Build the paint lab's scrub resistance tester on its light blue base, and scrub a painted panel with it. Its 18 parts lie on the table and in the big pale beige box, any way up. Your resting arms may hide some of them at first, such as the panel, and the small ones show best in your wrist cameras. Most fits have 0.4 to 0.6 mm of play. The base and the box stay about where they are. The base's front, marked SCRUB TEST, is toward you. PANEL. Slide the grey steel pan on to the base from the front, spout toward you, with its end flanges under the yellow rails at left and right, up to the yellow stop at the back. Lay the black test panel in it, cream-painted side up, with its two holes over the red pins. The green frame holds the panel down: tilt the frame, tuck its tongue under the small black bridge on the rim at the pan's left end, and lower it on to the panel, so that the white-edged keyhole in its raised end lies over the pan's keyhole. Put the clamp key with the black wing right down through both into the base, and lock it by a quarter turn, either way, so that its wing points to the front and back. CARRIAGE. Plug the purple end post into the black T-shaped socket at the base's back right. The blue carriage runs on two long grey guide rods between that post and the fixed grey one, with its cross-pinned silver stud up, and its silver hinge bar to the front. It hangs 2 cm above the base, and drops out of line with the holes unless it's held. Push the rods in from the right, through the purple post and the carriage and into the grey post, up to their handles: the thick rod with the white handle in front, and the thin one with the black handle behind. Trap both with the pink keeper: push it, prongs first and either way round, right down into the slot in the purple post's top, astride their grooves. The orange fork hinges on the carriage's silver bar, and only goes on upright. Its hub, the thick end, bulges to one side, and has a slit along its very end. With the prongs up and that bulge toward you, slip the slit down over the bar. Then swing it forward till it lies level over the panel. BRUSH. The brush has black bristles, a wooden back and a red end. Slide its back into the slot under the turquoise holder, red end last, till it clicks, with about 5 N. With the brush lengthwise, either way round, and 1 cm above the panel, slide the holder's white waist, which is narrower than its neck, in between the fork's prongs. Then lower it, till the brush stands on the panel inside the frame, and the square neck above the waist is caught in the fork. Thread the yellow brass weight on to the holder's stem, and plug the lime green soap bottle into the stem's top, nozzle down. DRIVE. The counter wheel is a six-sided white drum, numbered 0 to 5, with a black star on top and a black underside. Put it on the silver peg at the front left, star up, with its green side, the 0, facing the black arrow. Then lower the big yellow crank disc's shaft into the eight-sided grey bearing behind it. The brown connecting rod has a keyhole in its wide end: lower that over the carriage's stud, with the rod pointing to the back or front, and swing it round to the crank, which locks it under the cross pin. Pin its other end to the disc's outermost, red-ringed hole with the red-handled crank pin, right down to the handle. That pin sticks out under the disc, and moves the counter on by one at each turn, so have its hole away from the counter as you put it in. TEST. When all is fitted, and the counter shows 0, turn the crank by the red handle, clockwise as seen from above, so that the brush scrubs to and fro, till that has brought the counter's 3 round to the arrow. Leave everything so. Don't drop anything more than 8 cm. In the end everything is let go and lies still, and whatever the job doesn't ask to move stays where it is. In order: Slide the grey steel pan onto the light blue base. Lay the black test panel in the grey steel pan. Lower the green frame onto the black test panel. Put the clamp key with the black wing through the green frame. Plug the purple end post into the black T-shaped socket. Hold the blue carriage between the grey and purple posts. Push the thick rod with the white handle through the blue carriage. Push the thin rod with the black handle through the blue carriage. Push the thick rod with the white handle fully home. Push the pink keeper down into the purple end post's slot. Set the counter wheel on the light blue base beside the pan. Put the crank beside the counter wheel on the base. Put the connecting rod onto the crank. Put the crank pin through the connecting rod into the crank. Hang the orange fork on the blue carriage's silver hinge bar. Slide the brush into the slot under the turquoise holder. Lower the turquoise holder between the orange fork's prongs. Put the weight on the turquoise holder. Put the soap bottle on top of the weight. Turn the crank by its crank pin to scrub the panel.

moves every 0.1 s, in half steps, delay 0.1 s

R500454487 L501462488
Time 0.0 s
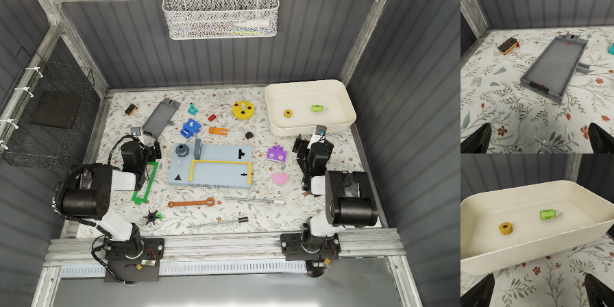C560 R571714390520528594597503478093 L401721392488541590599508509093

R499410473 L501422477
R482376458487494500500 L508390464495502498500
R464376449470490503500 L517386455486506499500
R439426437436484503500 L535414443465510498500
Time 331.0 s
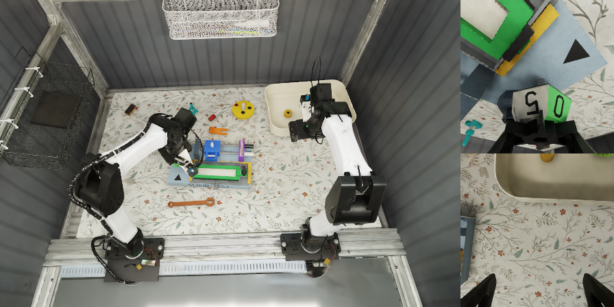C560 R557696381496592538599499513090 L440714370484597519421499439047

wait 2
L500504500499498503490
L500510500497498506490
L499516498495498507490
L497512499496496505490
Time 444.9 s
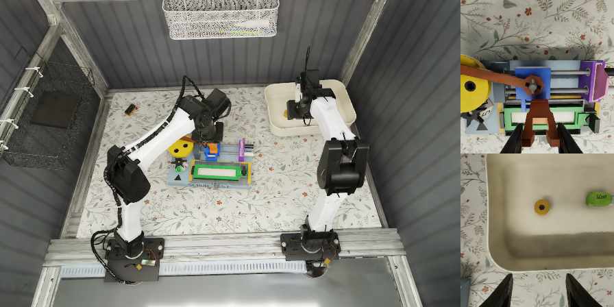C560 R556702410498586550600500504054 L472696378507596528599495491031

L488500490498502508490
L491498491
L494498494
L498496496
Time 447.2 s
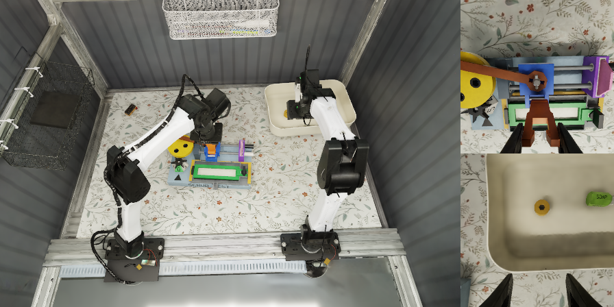C560 R556702410498586550600500504054 L471696377506596526599497489031

L500522500492500502490
L497526499492500502490
L497524499492500502490
L497518499495498503490
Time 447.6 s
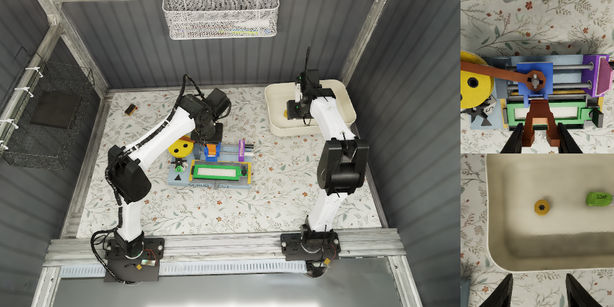C560 R556702410498586550600500504054 L472696377506597524599497489031

L497514499
L496508497
L496502497
L496502497
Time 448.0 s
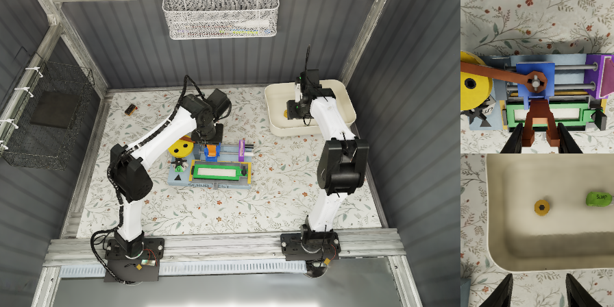C560 R556702410498586550600500504054 L471698377505597522599497489031

hold
hold
hold
hold
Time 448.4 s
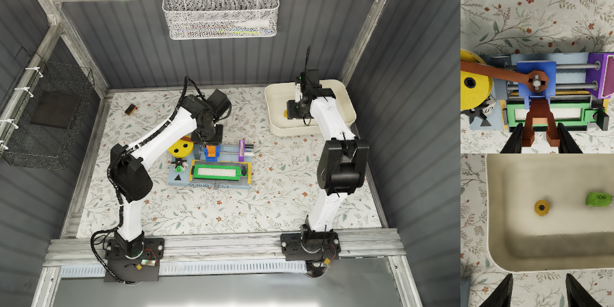C560 R556702410498586551600500504054 L471699377505597522599498489031

L500496500
L496496502
L496496505504500503490
L496496505
L496496505
L496496505
L496496505
L497496504
L499496503
hold
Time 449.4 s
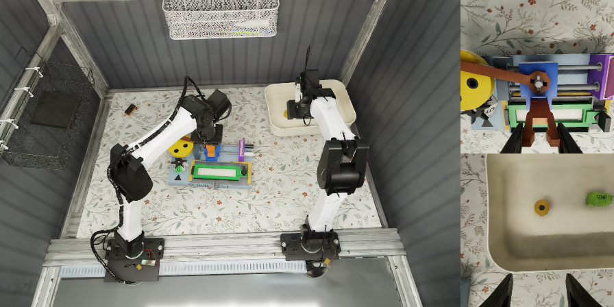C560 R556702410498586551600500504054 L471699377503597523599499489031

hold
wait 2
L500504500
L500510500499500498490
L500512500
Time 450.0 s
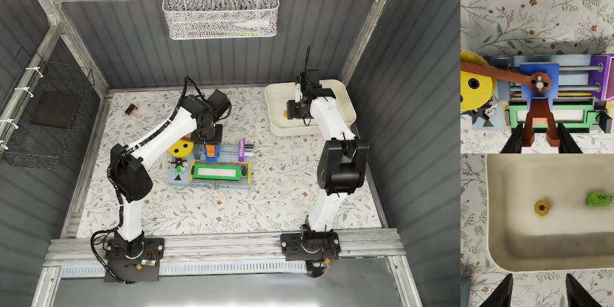C560 R556702410498586551600500504054 L471699377503597523599499489031

L500514500
L500516500
L500514500500498496490
L500512500
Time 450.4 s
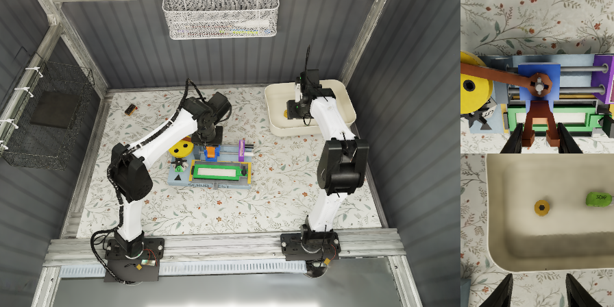C560 R556702410498586551600500504054 L471703378503597522599500489031

L500510500
L500508500
L500508500
L500508500
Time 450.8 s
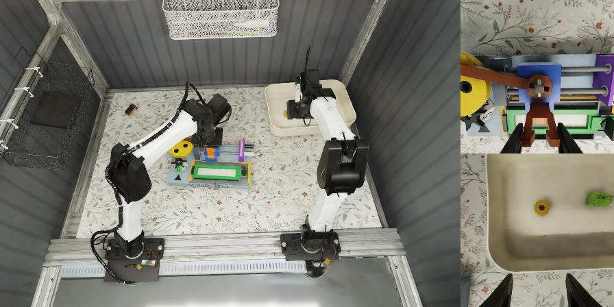C560 R556702410498586551600500504054 L470703377503597523599499489031

L500508500
L500508500
L500508500
L500508500
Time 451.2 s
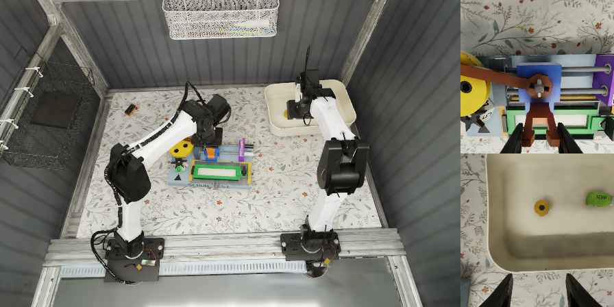C560 R556702410498586551600500504054 L470703377504597523599499489031

L500508500
L500506500
L500500500500500500490
hold
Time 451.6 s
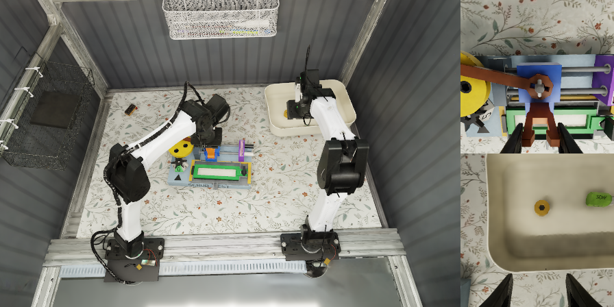C560 R556702410498586551600500504054 L470703377504597523599498490031

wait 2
L500500487500500500508
L499500473
L499502460
L499506451
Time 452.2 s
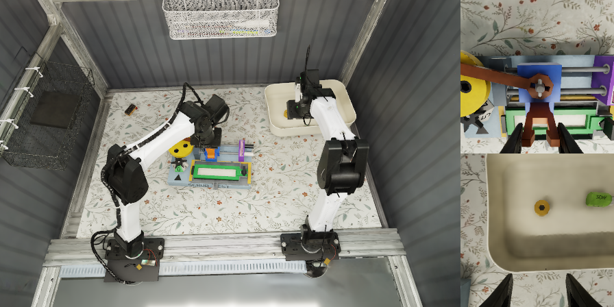C560 R556702410498586551600500504054 L470703377506597525599496490031

L497512443496500505500
L495518435491502505500
L494526429487502505500
L493534422483502507500
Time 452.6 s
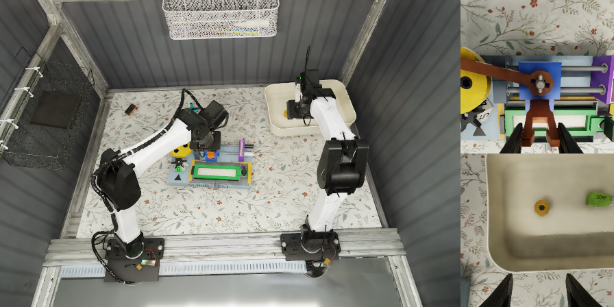C560 R556702410498586551600500504054 L470703374507594533600495492032

L494544417479504507500
L494554412475504509500
L493564411471504509500
L492574413471504509500
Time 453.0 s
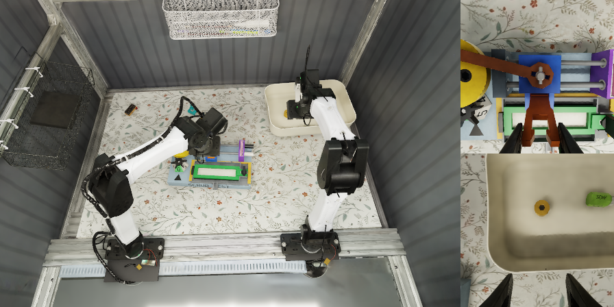C560 R556702410498586551600500504054 L469704371508593537600495492032

L493580422469504510500
L494584429469502510500
L495586435467502511500
L493580440467500511500
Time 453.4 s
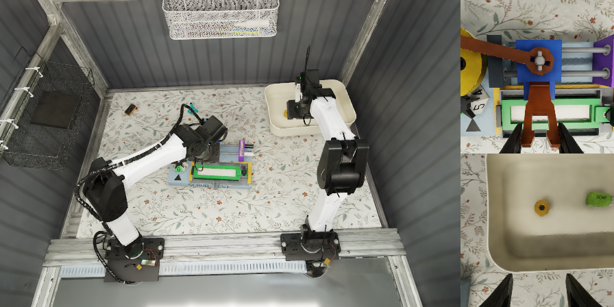C560 R556702410498586551600500504054 L469706366508592537599495490032

L494576451471500509500
L499562464476500506500
L499556473482500505500
L499554478484498504500
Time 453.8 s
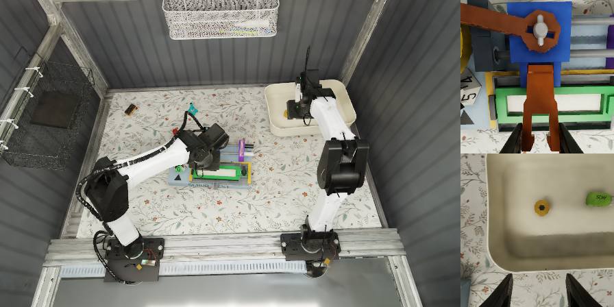C560 R556702410498586551600500504055 L469713362507595530599497489032

L500552479487498505500
L500542484488498504500
L501534486488498504500
L501530488488498504500
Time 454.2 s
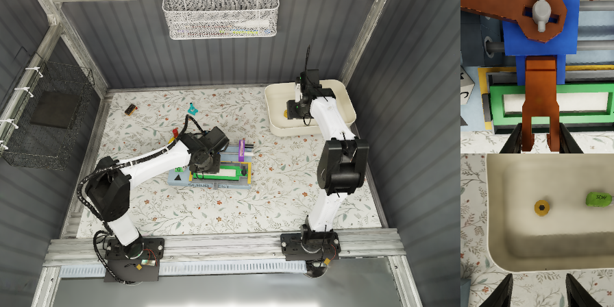C560 R556702410498586551600500504055 L469716360507596528599496489032

L501526488490498503500
L501522488491500505500
L501520488493500504500
L500518491493500504500
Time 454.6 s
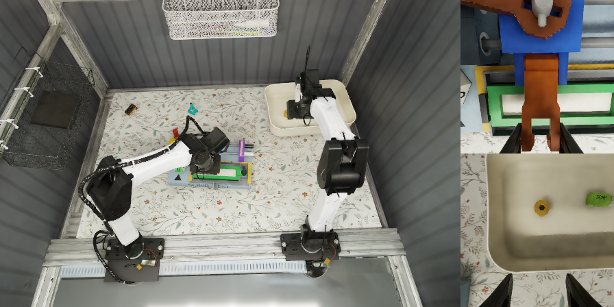C560 R556702410498586551600500504055 L469718360506596527599497490032

L500512491495500503500
L498510492
L499506494
L499504494
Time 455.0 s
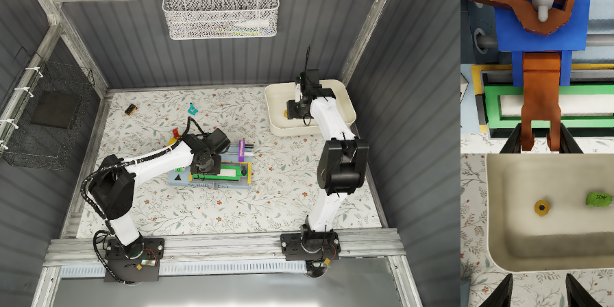C560 R556702410498586551600500504055 L469719360505597526599497490032

L499502494
L499502494
L497500495
L497500495
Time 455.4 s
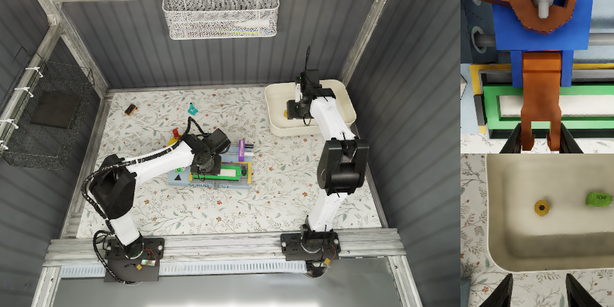C560 R556702410498586551600500504055 L469720360505597525600498490032

L498500496
L498500496
L496500497
hold
